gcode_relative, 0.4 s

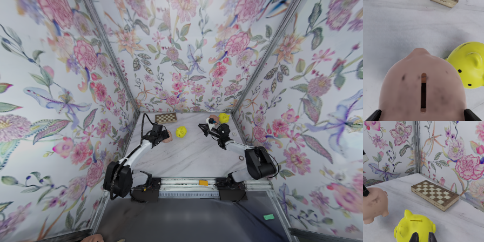R 368 -94 243, 57 82 -4, 82 -57 -4, 10. L 329 203 158, 63 -16 -76, 22 -90 38, 75. Camera -133 55 885, 65 0 -76, 0 -100 0

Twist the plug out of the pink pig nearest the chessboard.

T1 G91 G1 X1.5 Y6.3 Z-2.2 A0.2 B-0.5 C1.5 S9.3
T2 G91 G1 X10.4 Y1.2 Z37.7 A-14.6 B0.6 C-4.3 S34.1
